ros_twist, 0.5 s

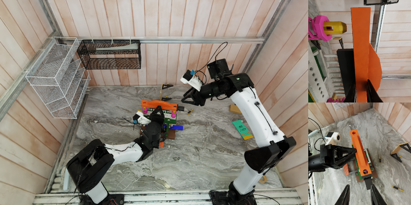R 356 -81 326, 24 71 -66, 90 -42 -11, 32. L 372 33 226, 98 -18 0, 0 0 100, 16. Camera -123 71 887, 63 -2 -78, -2 -100 0

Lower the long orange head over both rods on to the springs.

right_twist: {linear: {x: 0.000, y: 0.000, z: 0.000}, angular: {x: 0.00, y: 0.00, z: 0.00}}
right_gripper: {position: 0.033}
left_twist: {linear: {x: 0.001, y: 0.001, z: -0.023}, angular: {x: 0.00, y: 0.00, z: 0.00}}
left_gripper: {position: 0.000}
